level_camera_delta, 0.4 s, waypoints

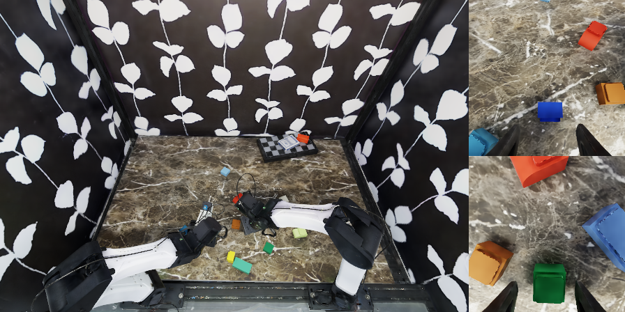R 82 867 372, -11 94 32, 95 0 32, 58. L -88 835 347, 14 72 68, 98 1 -22, 58. Camera 898, 1 77 64, 100 -1 0

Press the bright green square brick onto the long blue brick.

R501514502500501498499 L500500500500499500500
